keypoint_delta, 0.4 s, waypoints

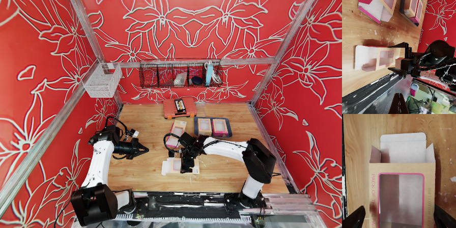R 32 806 323, -41 91 -11, 5 14 99, 93. L -154 649 337, 82 55 17, 54 -83 14, 0. Camera 868, -3 74 67, 100 4 0

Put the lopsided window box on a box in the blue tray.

R506500498500502498501500507 L500500500500501499500501500
